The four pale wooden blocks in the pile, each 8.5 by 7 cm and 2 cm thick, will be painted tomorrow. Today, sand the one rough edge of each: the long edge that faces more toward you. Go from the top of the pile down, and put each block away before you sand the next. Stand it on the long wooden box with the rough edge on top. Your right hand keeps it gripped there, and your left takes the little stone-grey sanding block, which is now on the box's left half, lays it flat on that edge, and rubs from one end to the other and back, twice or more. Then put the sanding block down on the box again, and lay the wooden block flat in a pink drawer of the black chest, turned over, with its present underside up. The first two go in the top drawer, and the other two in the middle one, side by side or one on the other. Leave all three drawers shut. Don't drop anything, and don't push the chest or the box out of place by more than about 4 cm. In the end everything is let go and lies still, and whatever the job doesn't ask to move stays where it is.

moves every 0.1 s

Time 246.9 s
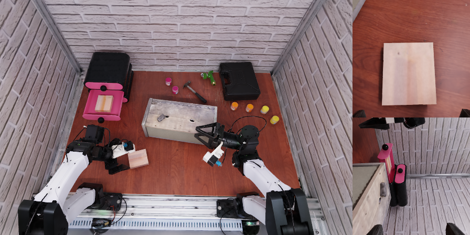C562 R522688334404500527501400501058 L450728322557581513523499403086

L506505513503497500500
L513511516503496500500
L517516520504496500500
L518519518503497501500
L515518517504497502500
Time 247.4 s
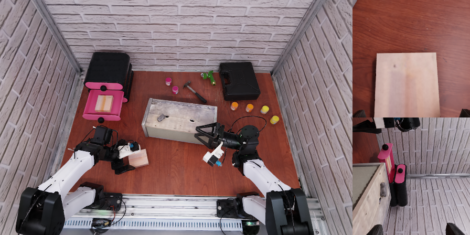C562 R522688334404500527501400501058 L455735323558581511523497403086

L512515516504497502500
L510513514504497502500
L508511513504497501500
L507510511503497501500
L505508508503498502500
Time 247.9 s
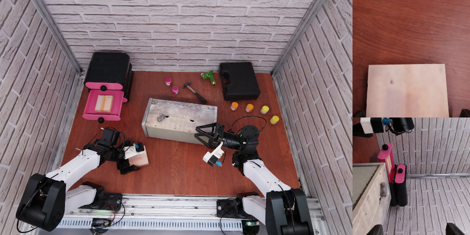C562 R522688334404500527501400501058 L459740324558581510523496403086

L503506506502498502500
L501503506503498502500
L500502506502498502500
L500501506502499502500
L500501506502499502500
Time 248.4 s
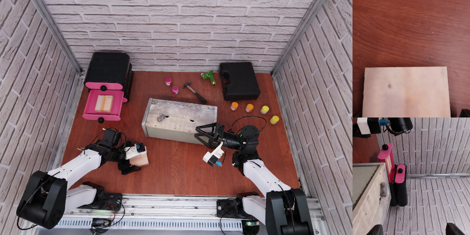C562 R522688334404500527501400501058 L460741324557581510523496403086

L500500506503499502500
L500499507503499502500
L500499506502499502500
L500499505
L500499504
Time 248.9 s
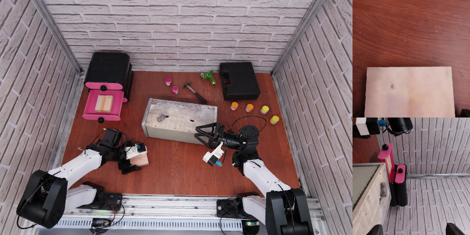C562 R522688334404500527501400501058 L459742325556582512524498403086

L501498504
L501498503
L501497502
L501498501
hold
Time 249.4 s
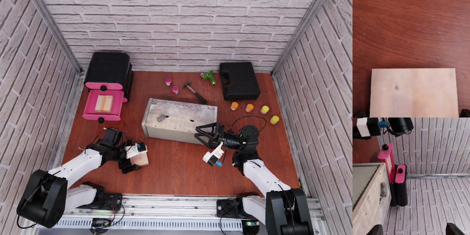C562 R522688334404500527501400501058 L460742326555582513524499403086

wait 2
L500500500500500499468
L500500500500500499468
L500500500500500499483
L500500500500500500483
L500500500501500500483
L499497496499500500490
L498495493497500501490
